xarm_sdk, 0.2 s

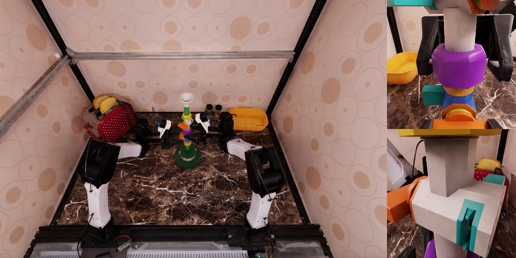R 396 -34 234, 10 99 -3, 99 -10 -2, 58. L 398 3 187, 2 -100 -1, -100 -2 1, 46. Camera -131 -52 878, 64 -1 -77, -1 -100 1
right.set_servo_cartesian([395.8, -34.5, 234.4, -153.7, -87.8, 58.0])
right.set_gripper_position(557)
left.set_servo_cartesian([398.0, 2.9, 187.2, 142.5, -89.5, -51.4])
left.set_gripper_position(436)

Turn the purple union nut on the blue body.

right.set_servo_cartesian([398.9, -34.7, 236.4, -172.6, -87.9, 76.3])
right.set_gripper_position(569)
left.set_servo_cartesian([398.1, 2.8, 187.4, 147.7, -89.5, -56.6])
left.set_gripper_position(326)
